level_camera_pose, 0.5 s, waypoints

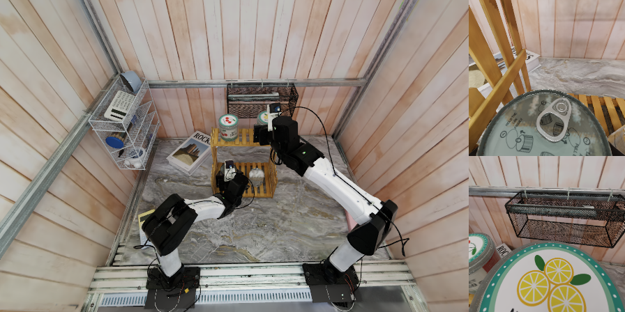R 122 509 566, -17 28 94, 98 0 18, 83. L -33 757 516, -15 30 94, 99 3 14, 73. Camera 890, -1 78 63, 100 1 0
R531627391483528594598500518083 L492689379485530594599503514073

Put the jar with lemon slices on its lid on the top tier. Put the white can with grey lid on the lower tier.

R526637403483527595598499518044 L493702387485527595599501515044
